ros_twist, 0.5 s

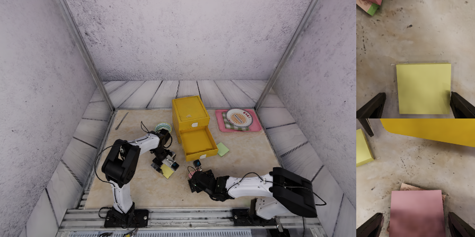R 187 -49 36, 58 26 -77, 41 -91 0, 86. L 255 122 29, -20 -26 -94, -76 65 -3, 86. Camera -124 61 884, 66 -1 -75, -1 -100 0

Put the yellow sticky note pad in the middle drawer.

right_twist: {linear: {x: 0.001, y: 0.000, z: 0.000}, angular: {x: -0.01, y: 0.00, z: 0.00}}
right_gripper: {position: 0.087}
left_twist: {linear: {x: 0.000, y: 0.001, z: 0.000}, angular: {x: 0.00, y: -0.01, z: 0.00}}
left_gripper: {position: 0.086}
